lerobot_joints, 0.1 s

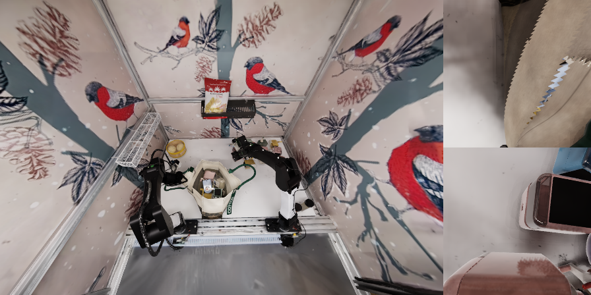R joints 29 116 93 -35 5 -2, 455 -72 117, 49 18 -86, 47 -88 8, 77. L joints 21 71 58 -73 36 18, 222 281 174, 25 -53 -81, -5 -84 54, 10. Camera -120 59 884, 65 -1 -76, -2 -100 0
{"right_j1.pos": 29.3, "right_j2.pos": 115.8, "right_j3.pos": 93.1, "right_j4.pos": -35.4, "right_j5.pos": 5.1, "right_j6.pos": -2.3, "right_grip.pos": 84, "left_j1.pos": 20.5, "left_j2.pos": 70.7, "left_j3.pos": 58.1, "left_j4.pos": -73.0, "left_j5.pos": 36.5, "left_j6.pos": 17.9, "left_grip.pos": 11}

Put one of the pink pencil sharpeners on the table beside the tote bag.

{"right_j1.pos": 29.1, "right_j2.pos": 118.5, "right_j3.pos": 89.9, "right_j4.pos": -33.5, "right_j5.pos": 1.4, "right_j6.pos": -2.0, "right_grip.pos": 42, "left_j1.pos": 20.5, "left_j2.pos": 70.7, "left_j3.pos": 58.1, "left_j4.pos": -73.0, "left_j5.pos": 36.5, "left_j6.pos": 17.9, "left_grip.pos": 5}
